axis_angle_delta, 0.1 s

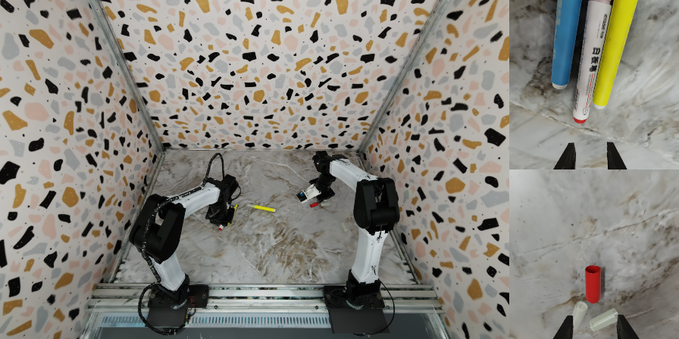R 382 -241 62, 0 0 -100, 92 39 0, 34. L 257 177 58, -4 2 -100, -16 -99 -1, 25. Camera -133 53 875, 64 -1 -77, 0 -100 1

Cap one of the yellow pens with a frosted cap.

right rotation: 0.14 -0.79 -0.60 0.2; gripper: 3.5
left position: 0.0 1.2 0.5; rotation: -0.08 -0.21 -0.98 12.2; gripper: 2.5
